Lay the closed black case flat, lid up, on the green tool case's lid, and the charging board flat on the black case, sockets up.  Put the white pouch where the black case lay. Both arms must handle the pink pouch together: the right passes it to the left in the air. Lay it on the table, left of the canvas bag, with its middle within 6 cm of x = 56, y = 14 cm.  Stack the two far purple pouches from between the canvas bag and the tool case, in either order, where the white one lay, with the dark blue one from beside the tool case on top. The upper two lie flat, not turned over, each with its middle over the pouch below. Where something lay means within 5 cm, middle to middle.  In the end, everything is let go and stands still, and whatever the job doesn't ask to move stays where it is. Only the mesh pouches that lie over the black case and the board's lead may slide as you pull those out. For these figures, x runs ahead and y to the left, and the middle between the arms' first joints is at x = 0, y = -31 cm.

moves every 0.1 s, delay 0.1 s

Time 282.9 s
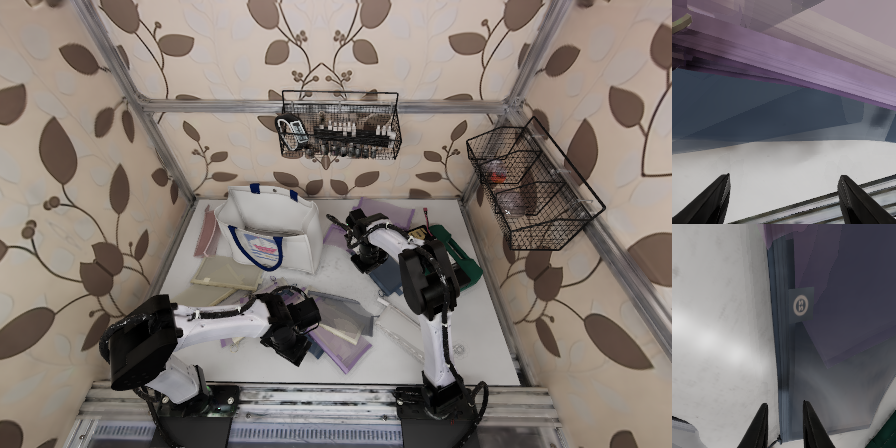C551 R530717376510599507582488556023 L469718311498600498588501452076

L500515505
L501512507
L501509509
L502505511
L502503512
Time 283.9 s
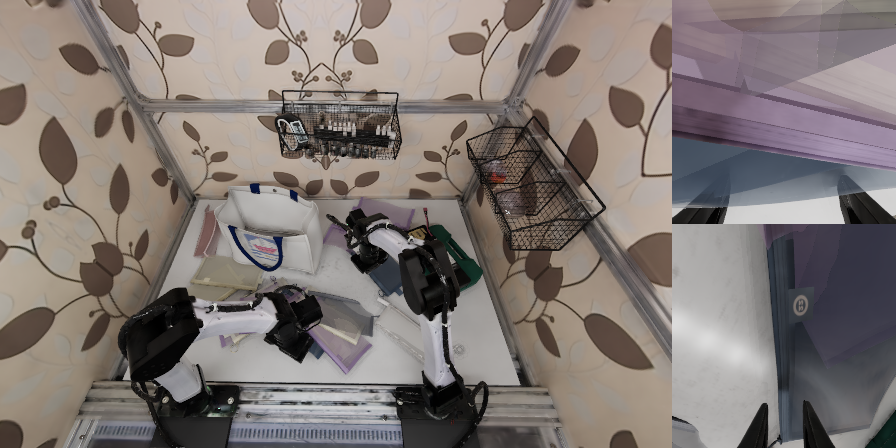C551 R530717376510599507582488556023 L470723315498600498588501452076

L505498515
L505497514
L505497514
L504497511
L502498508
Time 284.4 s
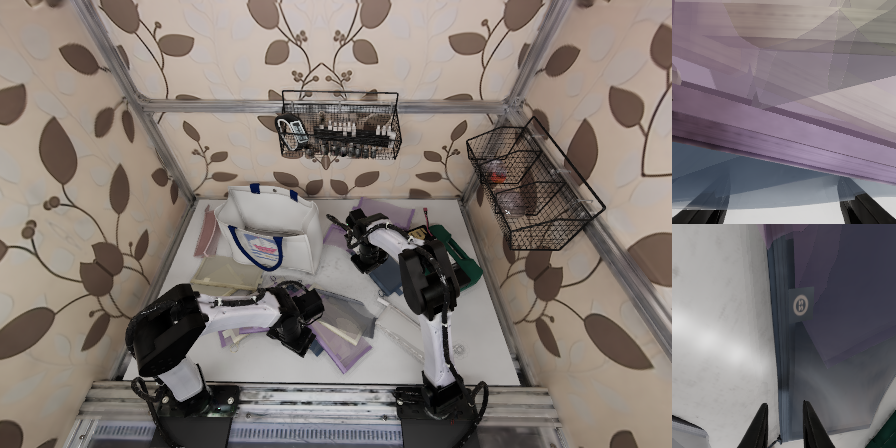C551 R530717376510599506582488556023 L471723319499600498588500452076

L502498506
L501498506
L501498506
L501498506
L502498505
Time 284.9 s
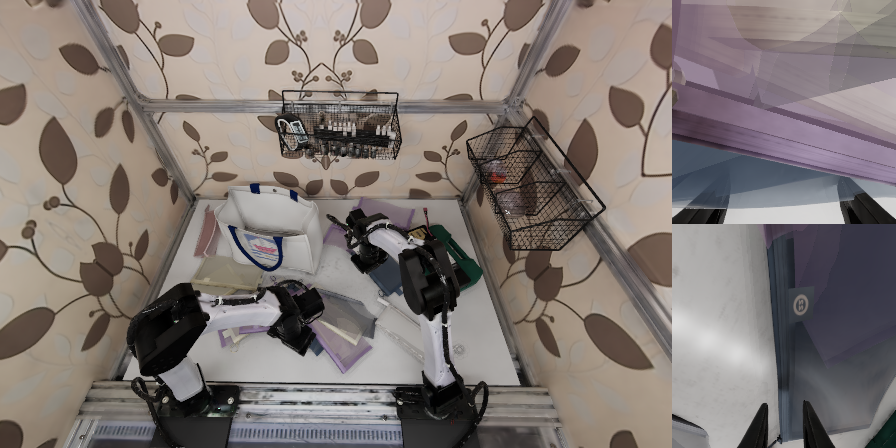C551 R530717375510599506582488556023 L471723319499600499587500452076

L502498504
L501499502
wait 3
L498500497
L496499493
L495499489
L493499485
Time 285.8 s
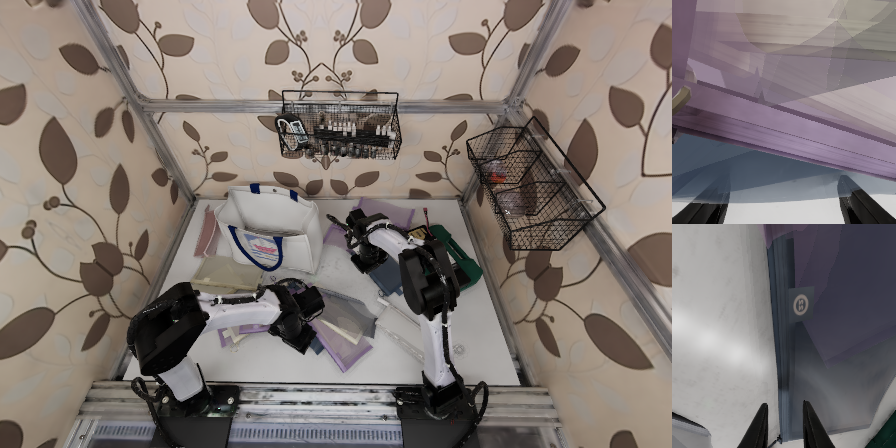C551 R530717375510599506582488556023 L471723320499600499587500451076

L492495483
L494491483
L496484488
L496479491
L496474493
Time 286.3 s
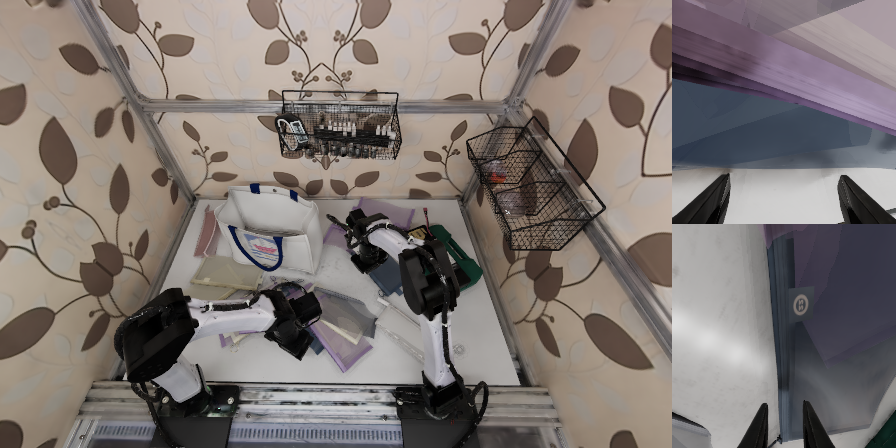C551 R530717375510599506582488556023 L469720316500600499587500450076

L498468494
L504461493
L506457489500497500500
L515464485500488501500
L522472482499479501500
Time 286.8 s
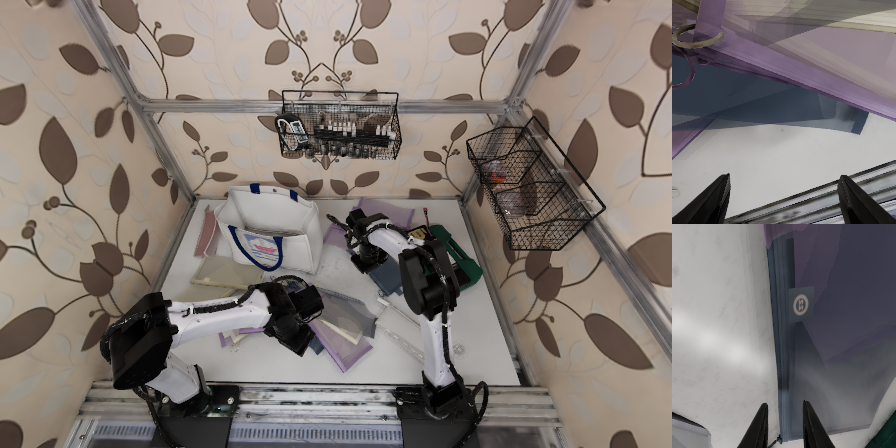C551 R530717375510599506582488556023 L474708315501600501588499452076

L527483481498472502500
L530493482498467503500
L531498482497464504500
L532498482498462503500
L533497484499462502500
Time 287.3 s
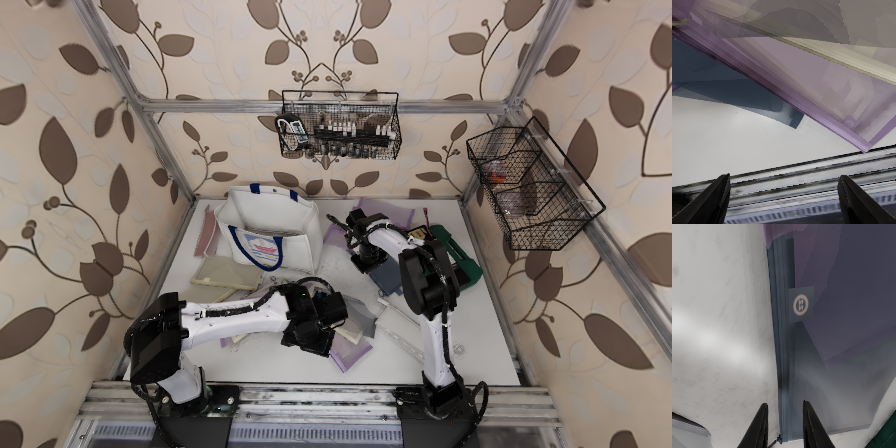C551 R530717375510599506582488556023 L488703310501600500598499483076

L534498484499463502500
L533500485499465502500
L533501485498466503500
L532502485498468503500
L533503486498469503500
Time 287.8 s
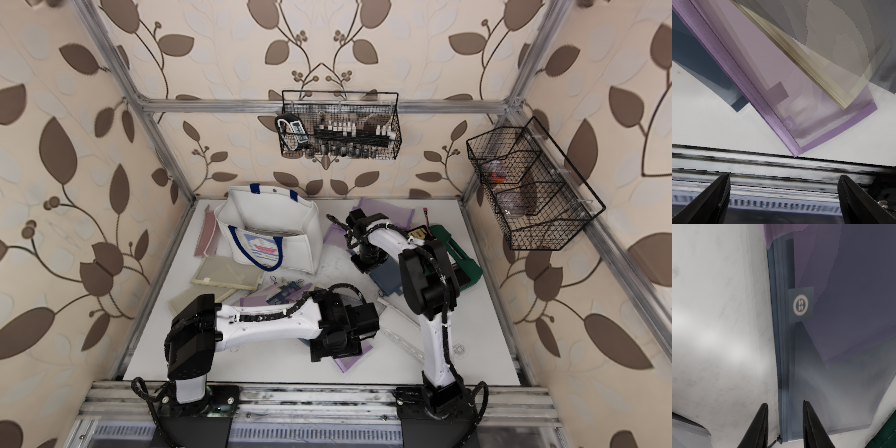C551 R530717376510599506582488556023 L506702306502600501598497521076

L532504485498470503500
L531505484498471504500
L523511485498475504500
L515517486498479505500
L502521489498485505500
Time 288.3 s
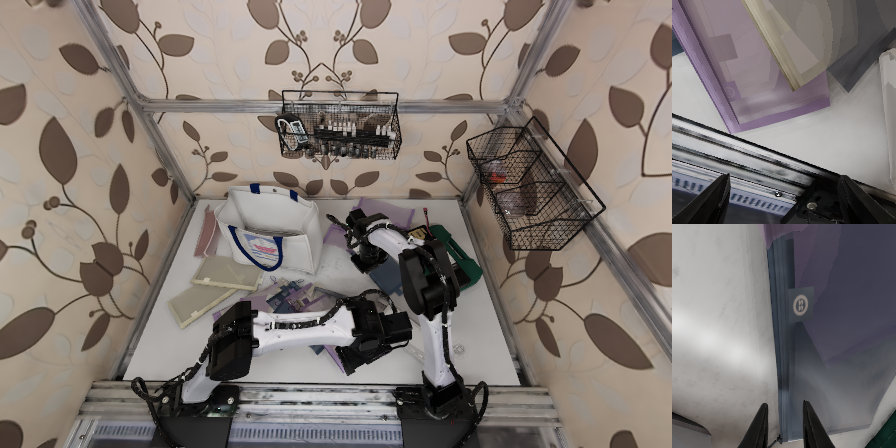C551 R530717376510599507582488556023 L521705303503600501587497549076

L497520492498491505500
L496513493499495503500
L495510493499497503500
L494510493499498503500
L494509493499498503500
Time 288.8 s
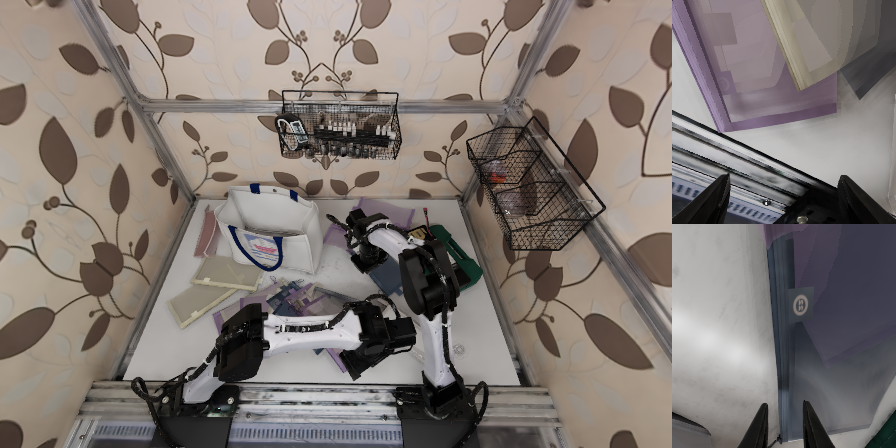C551 R530717376510599507582488556023 L521708303502600501584498555076

L494508493499498503500
L494507493499498503500
L495505493499499503500
L496504495
L497502497
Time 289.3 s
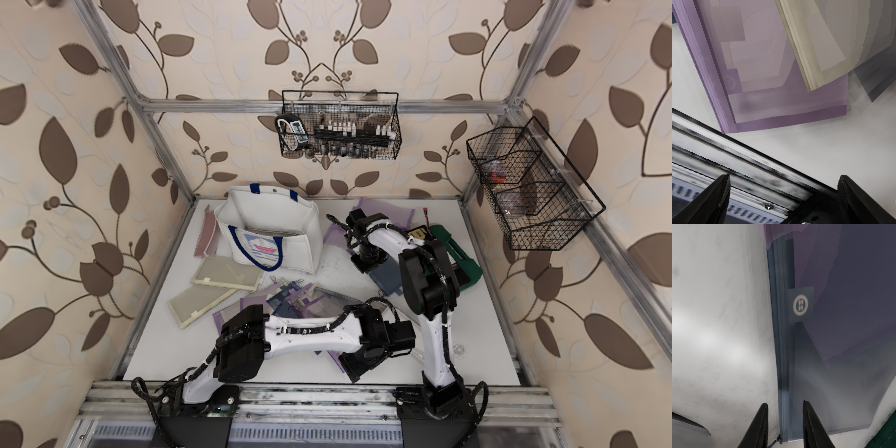C551 R530717376510599507582488556023 L521709301501600500583499556076

L497502499
L498502499
L498501500
L498501500
hold
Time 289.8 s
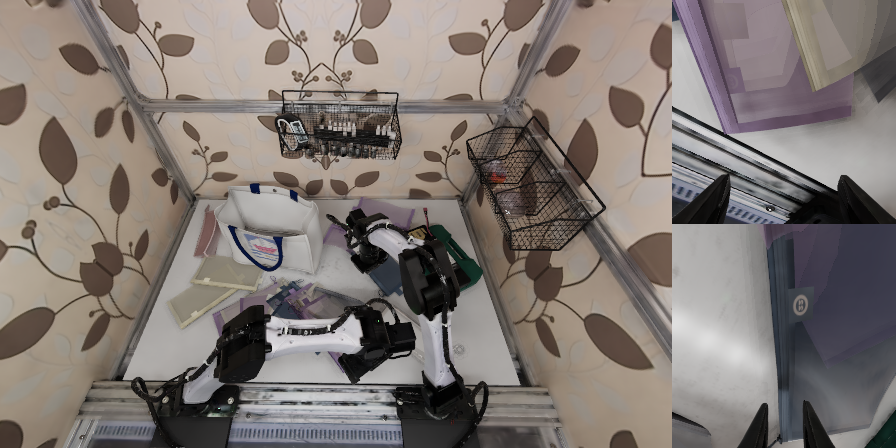C551 R530717376510599507582488556023 L520710301499600500583500556076

hold
hold
L500503499500499500465
L499508499500498500465
L499512499500497500481
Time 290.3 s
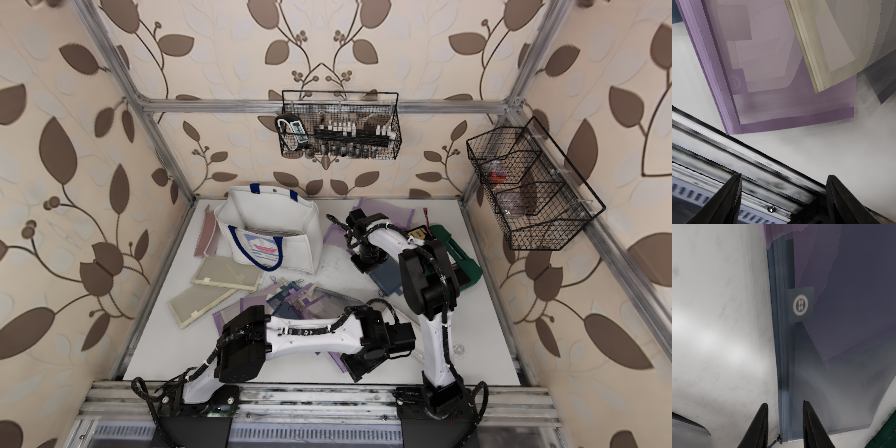C551 R530717376510599507582488556023 L519711301498600500583502556042

L501515499500497499500
L505514500500498497500
L506515500500498497500
L507515500500499497500
L507515501500499497500
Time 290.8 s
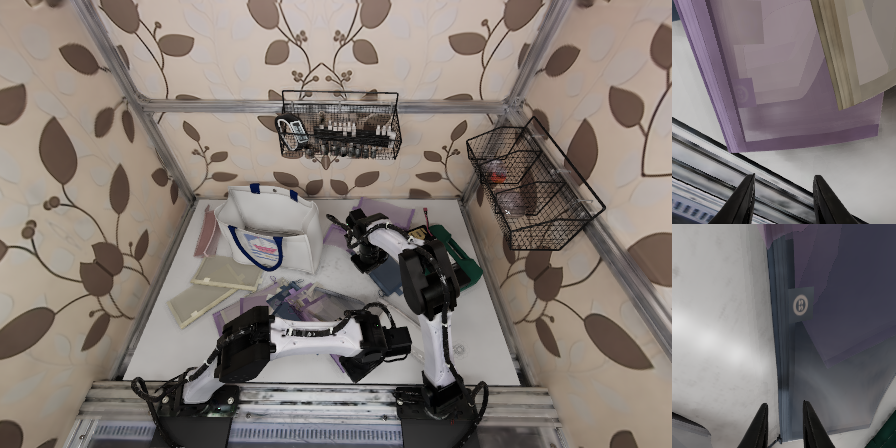C551 R530717376510599507582488556023 L518717300497600499581503558041

L507515501500499497500
L507514501501499497500
L505512503501499497500
L504511504501499497500
L502507507501500497500
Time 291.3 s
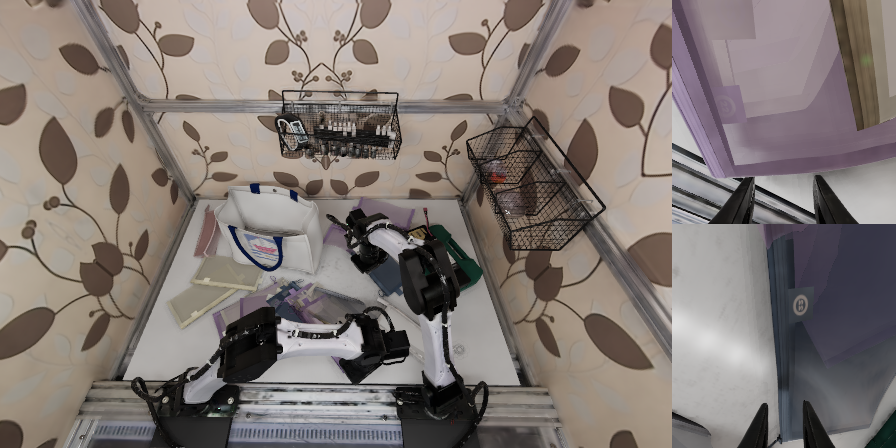C551 R530717376510599507582488556023 L517722300497600499581503558041

L501503509501500497500
L500500511501500497500
L500498514501500497500
L499497517501500497500
L497497518502500497500
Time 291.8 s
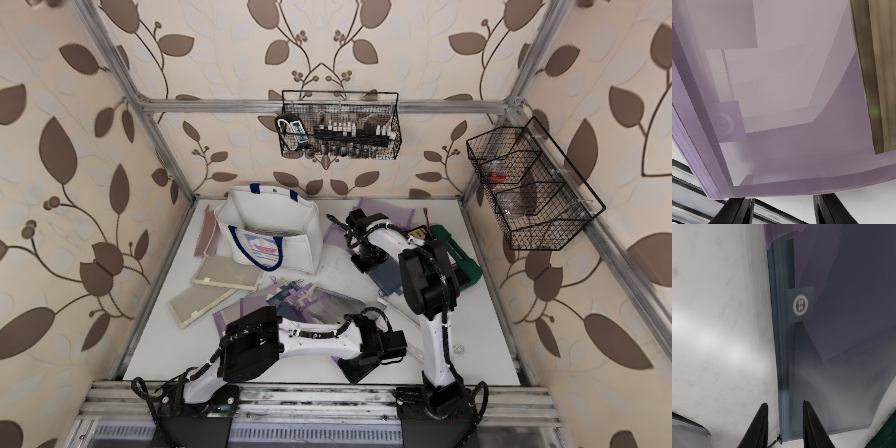C551 R530717376510599507582488556023 L517723301497600498581504559041

L495497519502500498500
L494497518
L494497518
L493497519
L493497519503501499500
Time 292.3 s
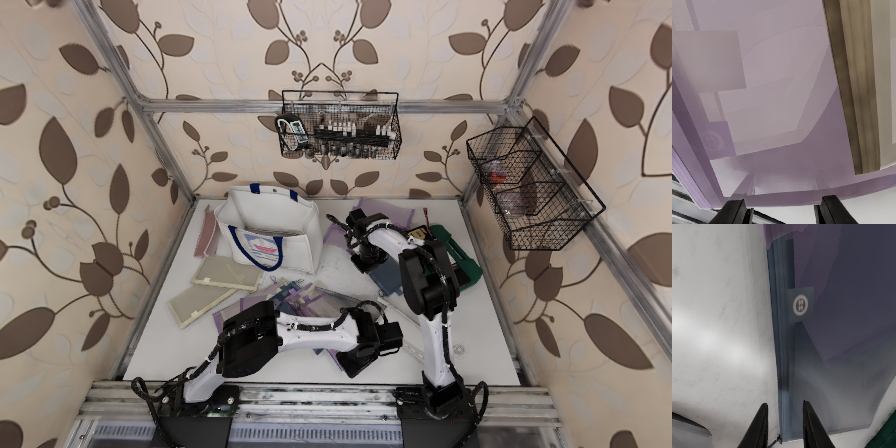C551 R530717376510599507582488556023 L516723305498600497581503559041

L492497520503501499500
L491497520503501499500
L491497520503500499500
L492497518503500499500
L493497517503500500500
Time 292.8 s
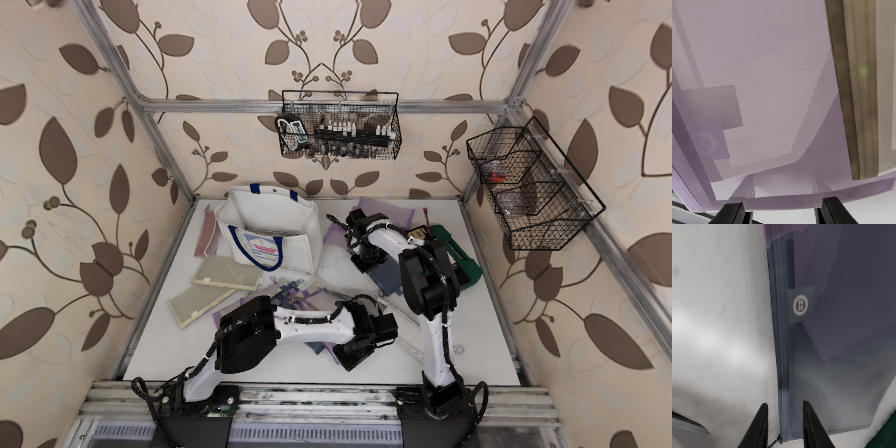C551 R530717376510599507582488556023 L514723309499600496581503559041

L494497514504501500500
L495497512504501500500
L496497510503501500500
L496496510503500500500
L496496510503500500500
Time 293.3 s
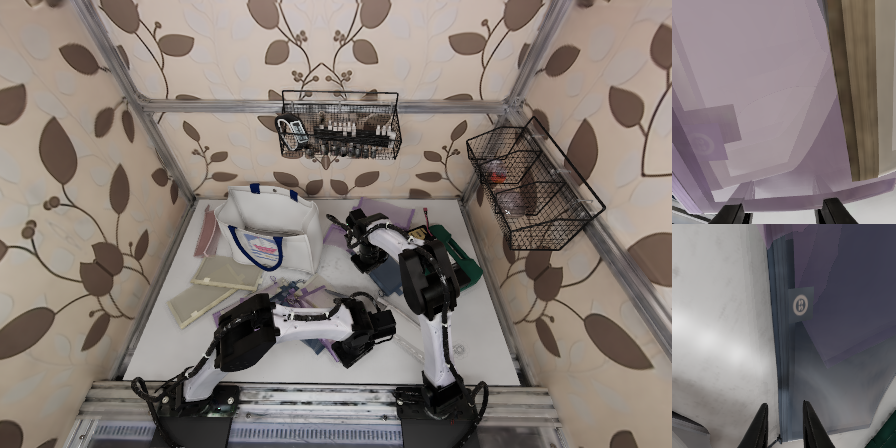C551 R530717376510599507582488556023 L513723310499600497581503558041

L496497509503500500500
L498497507
L500497504
L501496502
L502497501
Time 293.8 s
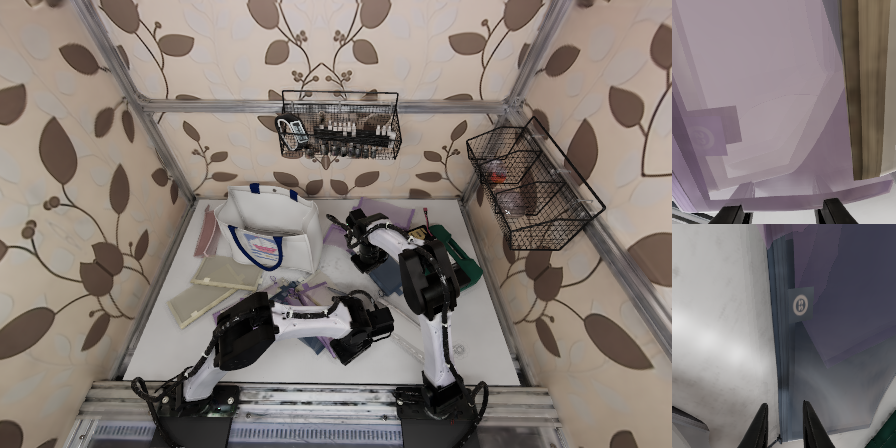C551 R530717376510599507582488556023 L512724312498600499581502558041

L502497501
L502497500
L502497500
L502497499
L502497499
L502497499
L502497499
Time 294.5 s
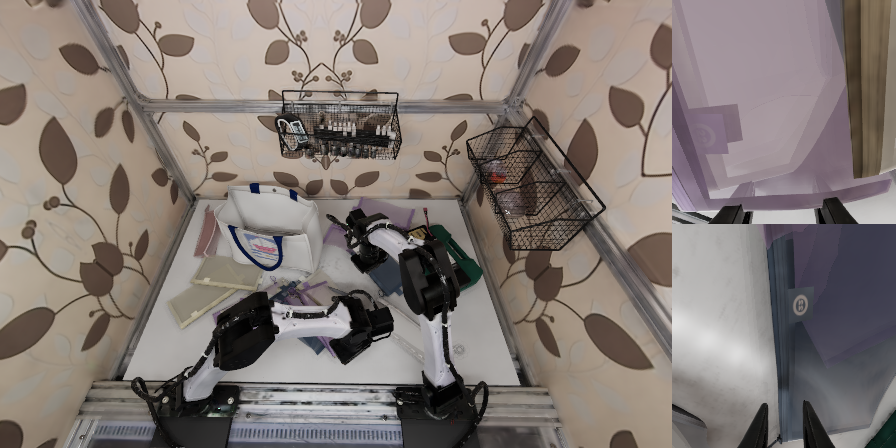C551 R530717376510599507582488556023 L512723313498600500581502558041

L502498499
L502499499
L502500499
L502500499
L502500499
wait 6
L504499496
L506499492
L508499489
L508499486
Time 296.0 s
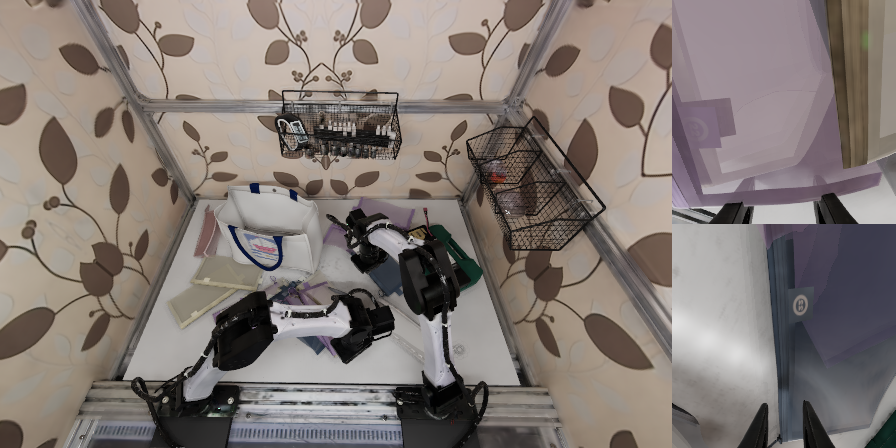C551 R530717376510599507582488556023 L513722313500600500581500559041

L506494486
L502489489
L497485493499499503500
L495482495499499503500
L493474495499499503500
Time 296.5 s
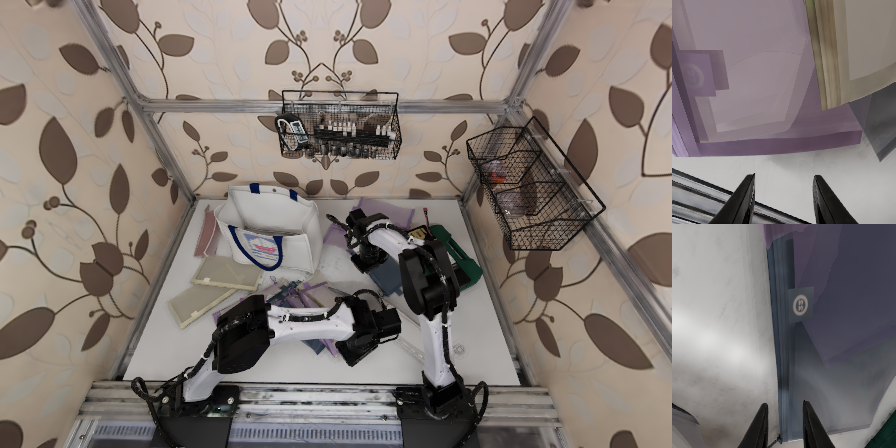C551 R530717376510599507582488556023 L516717310501600500581499558041

L493464496
L489454497500500502500
L483449497
L461457502503505504500
L442468507506509506500
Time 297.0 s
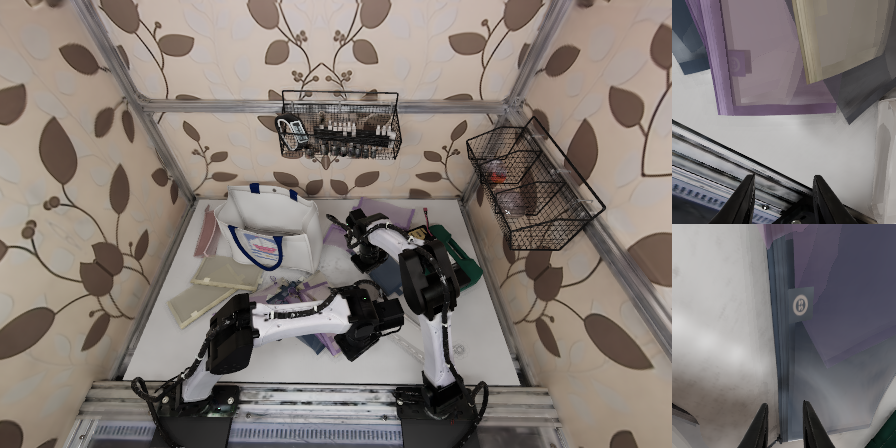C551 R530717376510599507582488556023 L514701310503600501582497558041

L427479513508513507500
L422485520511515508500
L424489523512517507500
L428490523513518506500
L430491524513519506500
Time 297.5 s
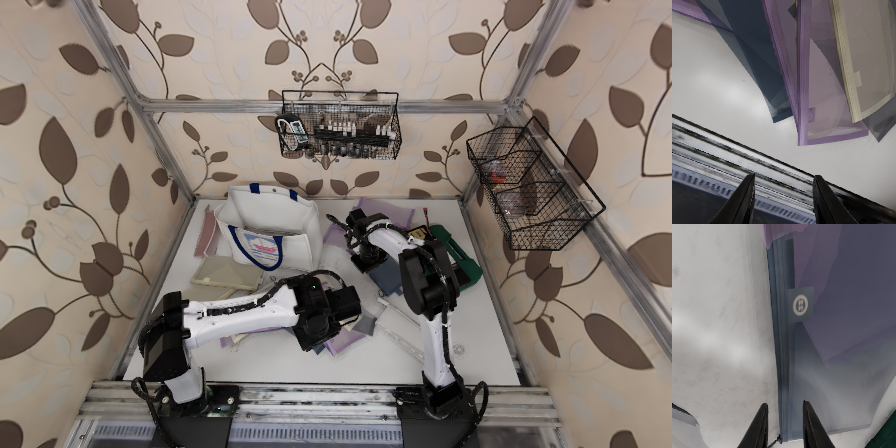C551 R530717376510599507582488556023 L485692315498600510589497545041

L430492525513520505500
L428496525513520506500
L426499525513520507500
L426501525513520507500
L426502525512521507500
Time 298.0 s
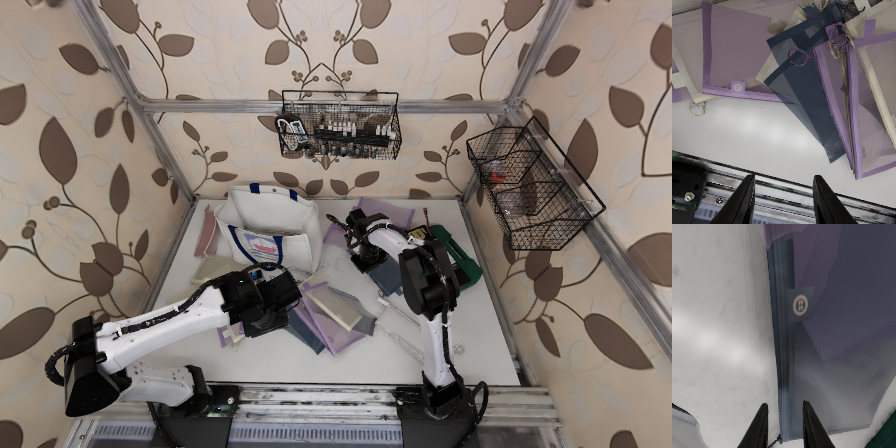C551 R530717376510599507582488556023 L454688323499597524595494530041

L426503525512522508500
L427503525512523508500
L433504523510525509500
L439505522509526508500
L458505519507526506500
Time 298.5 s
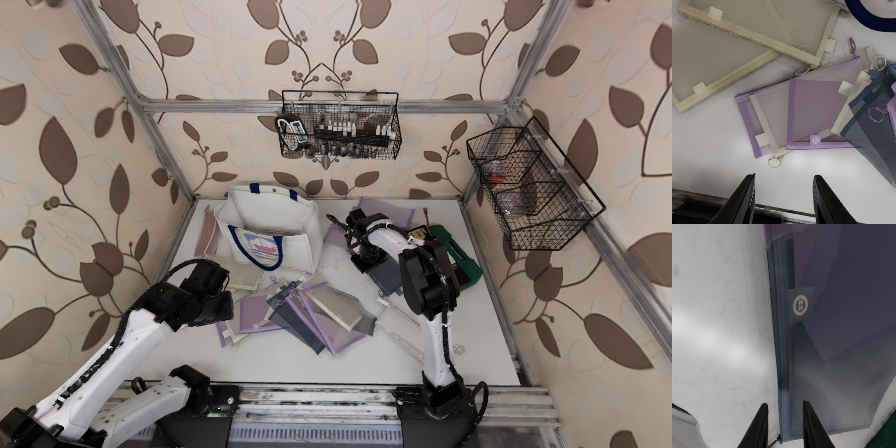C551 R530717376510599507582488556023 L421688330496593536598497519041

L474504517506524505500
L494503514505522503500
L503502512504516501500
L505503510503511501500
L504503508502506500500
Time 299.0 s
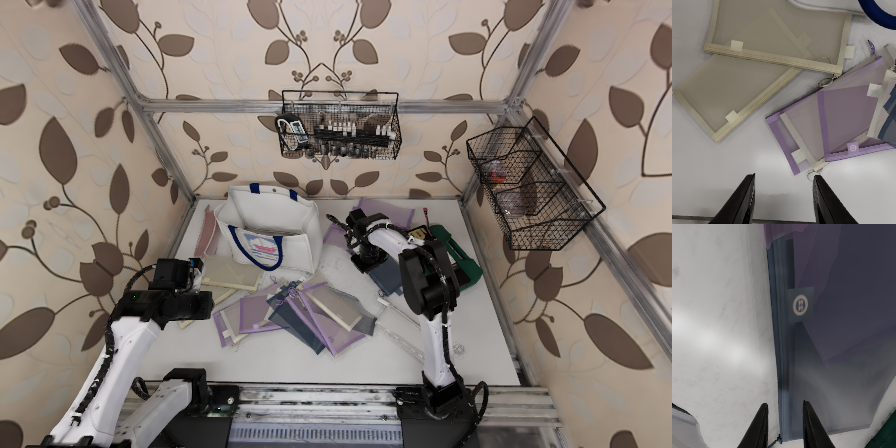C551 R530717376510599507582488556023 L414688332499592540600500502041

L502503508502504500500
L502503508502503500500
L501503506
L500502504
L500501503
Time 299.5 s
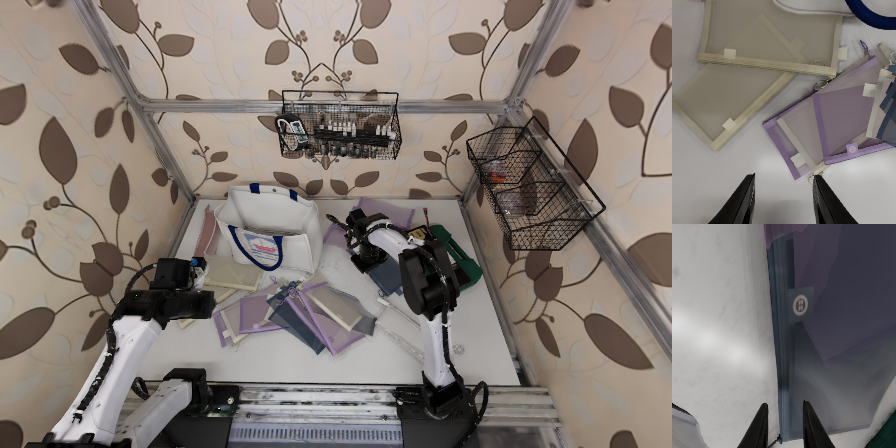C551 R530717376510599507582488556023 L414689334500591541600501498041

hold
hold
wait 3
R501505500500498500500
R502509499500497500500
R502515498500496500500
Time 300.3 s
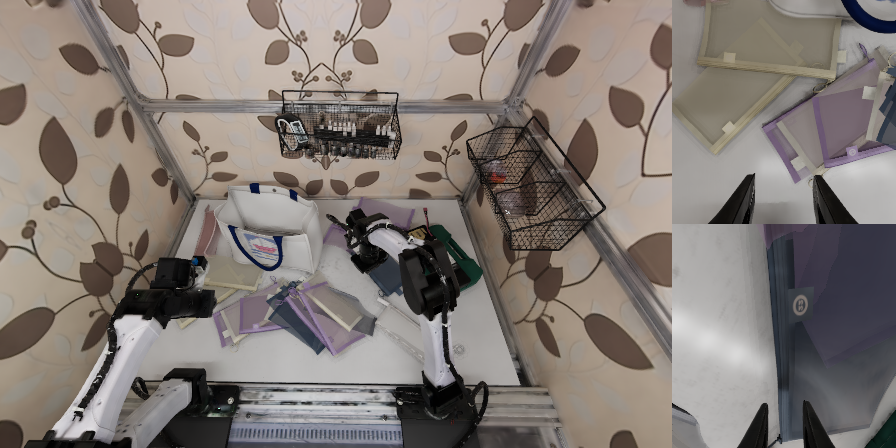C551 R530717376510599507581488557023 L414689334500591542600501497041

R502520496499495499500
R502521497499496499500
R501520499500497500500
R501521499
R501522498
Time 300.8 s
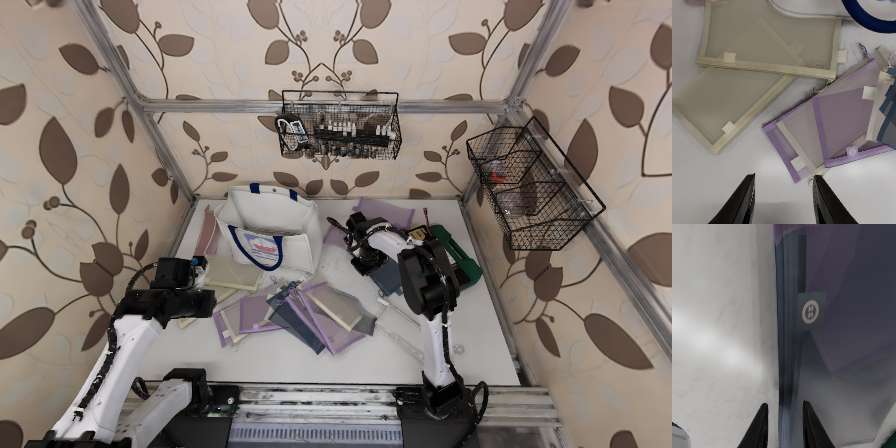C551 R530721376509599508580487559023 L414689334500591542600501497041

R501519498
R502517497
R503517496497499498500
R503517494496499498500
R503516494496499498500
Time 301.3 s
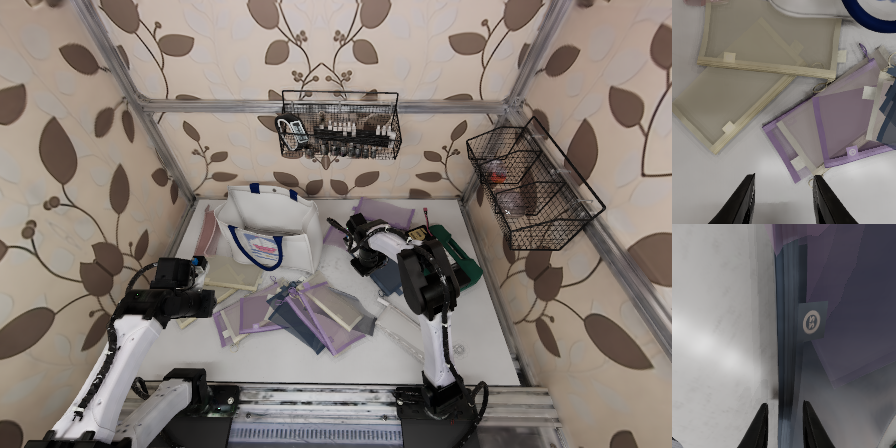C551 R530721376509599510580487559023 L414689334500591541600501497041

R503516494496499498500
R503515494496499498500
R503511495497499499500
R502506498
R501506498
R502505498
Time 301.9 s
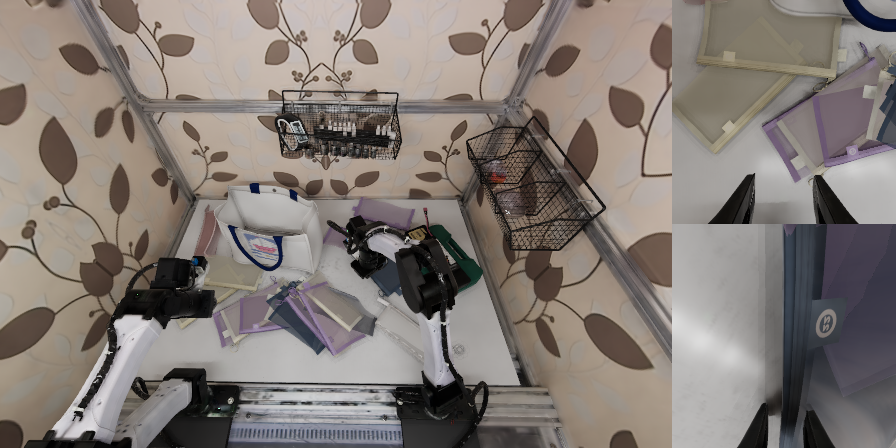C551 R530724376510599508579488560023 L414689334500591541600501497041

R502506498
R502506498
R502505498
R502506498
R502506498
R502506498
R502505498
R502505497499500499483
R502505497499500499483
R500505496498500500492
R500506495
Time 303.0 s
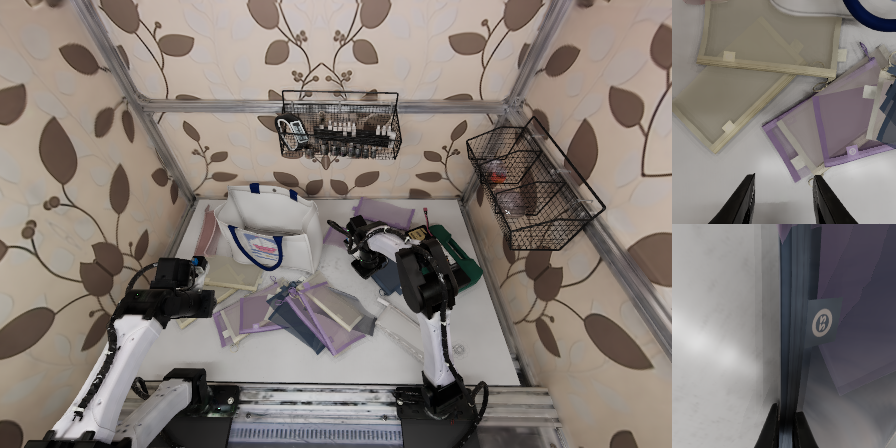C551 R531724376511599509579486560008 L414689334500591541600501497041

R500505495
R500505495
R500505496
R500505495
R500505495
R500505495
R500505496
R500505495
R500505496
R500505495
R500505495
R500505496
R500505495
R500505495
R500505496
R499501496
R498497496
R497491496
R496486497
R497475497
R497466498
R497456500
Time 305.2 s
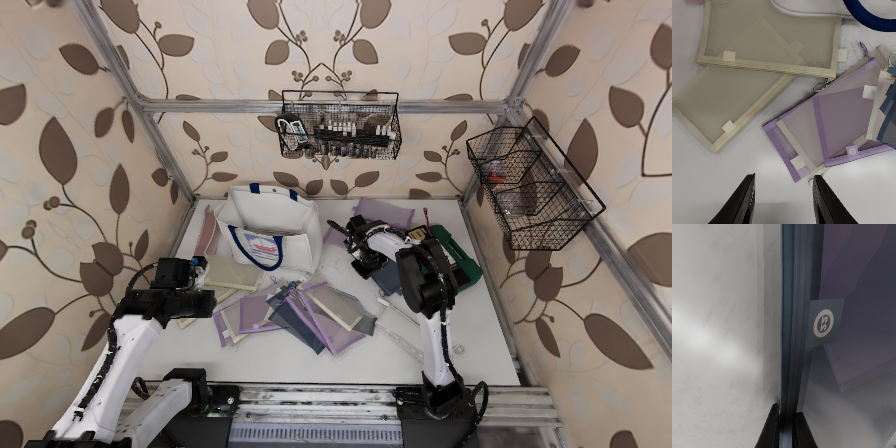C551 R531722375511599506578487561008 L414689334500591541600501498041

R496448503
R497449503
R497452501503501501500
R498461499503501501500
R498466500504501502500
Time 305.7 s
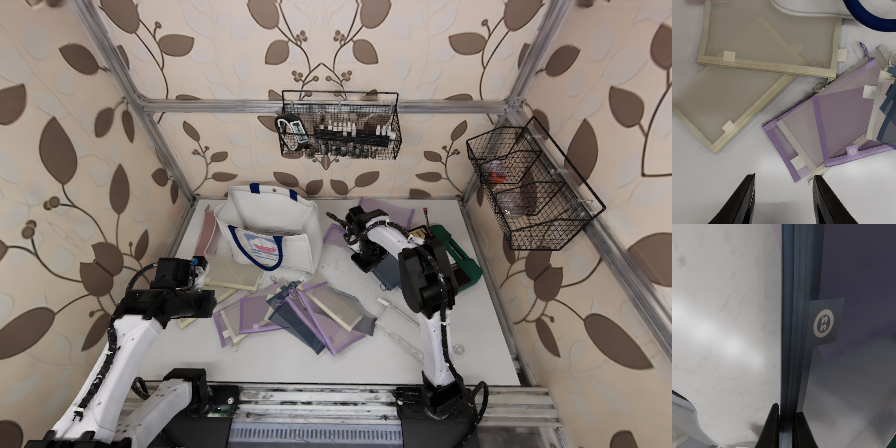C551 R531714375513599503578488561008 L414689334500591541600501498041

R497468502505501502500
R496469505506501503500
R495469506507501503500
R495469507507501503500
R495471506507501503500
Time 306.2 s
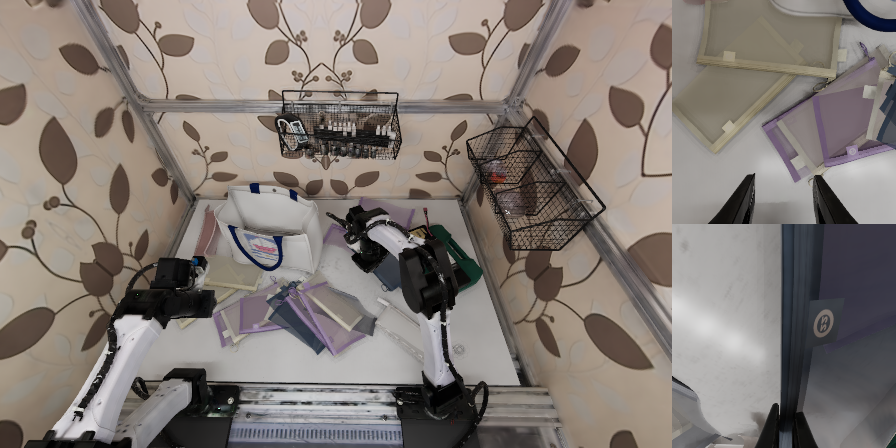C551 R531711375512599503578488561008 L414689334500591541600501498041

R496480504505501502500
R498492500
R499502498
R499505498
R499505499
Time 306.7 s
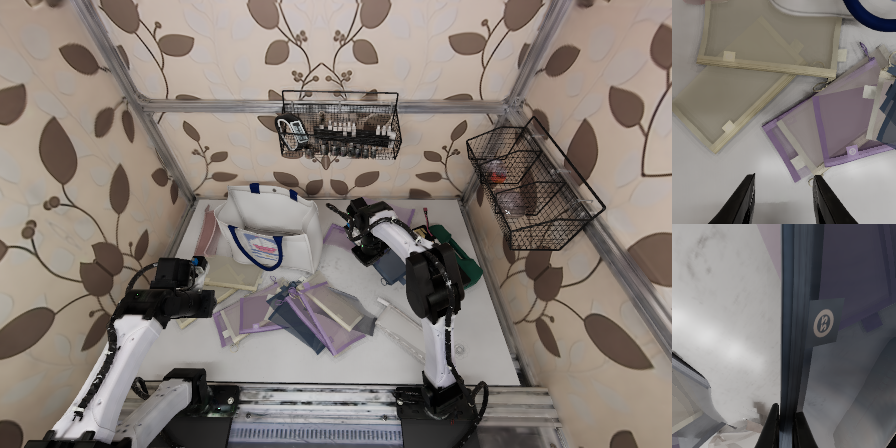C551 R530705376510599508579487560008 L414689334500591541600501498041

R499505500
R500505500
R500505500
R500505500
R500505500
R500505500
R500505500
R500504500
R500503500
hold
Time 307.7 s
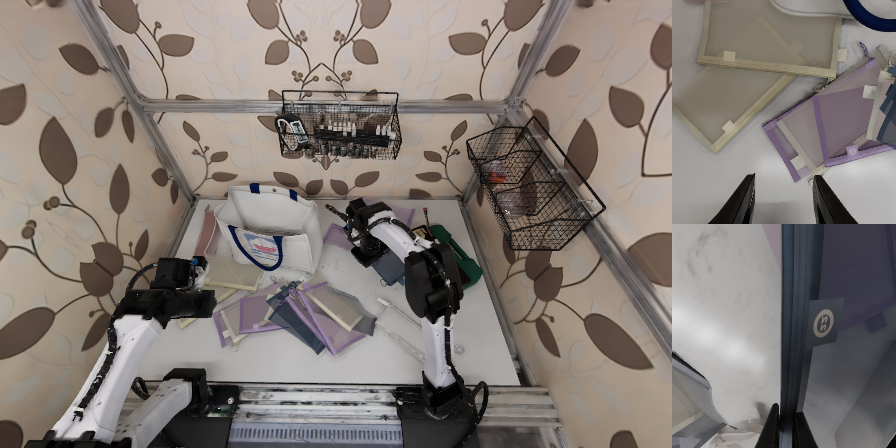C551 R530706376511599507579487560008 L414689334500591541600501498041

hold
hold
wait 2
R503499492500501500500
R505497485499502500500
R510490468500506500500
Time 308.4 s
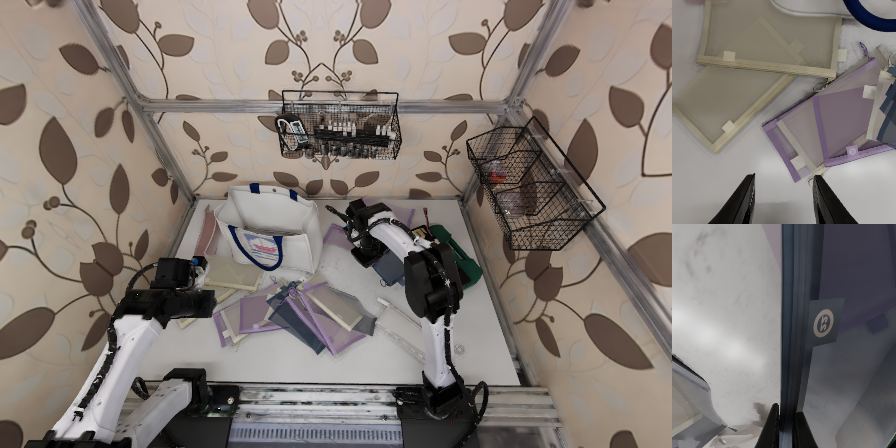C551 R531708374512599505579488560008 L414689334500591541600501498041

R512476458503509501500
R515466450505512502500
R515463451507513503500
R519471450505514502500
R523479447503514501500
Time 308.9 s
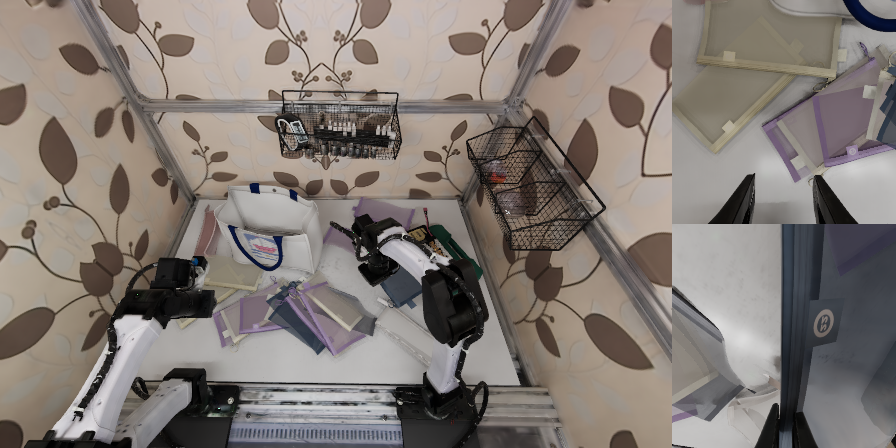C551 R537702354512599504586488550008 L414689334500591541600501498041

R526484446502514501500
R529485445501514501500
R532486447501514501500
R536488449501515500500
R544491455501515500500
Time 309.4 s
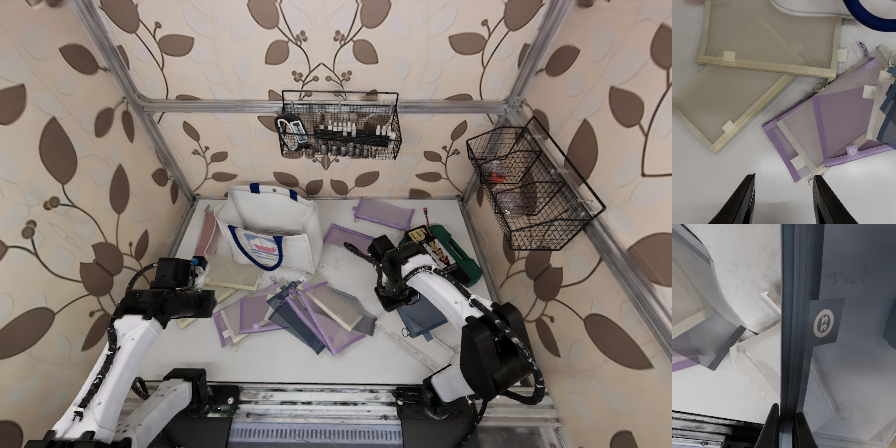C551 R547698333512599504592488536008 L414689334500591541600501498041

R551493460500516500500
R557495469500515500500
R558496475499512499500
R559498481499509499500
R558498484499506500500
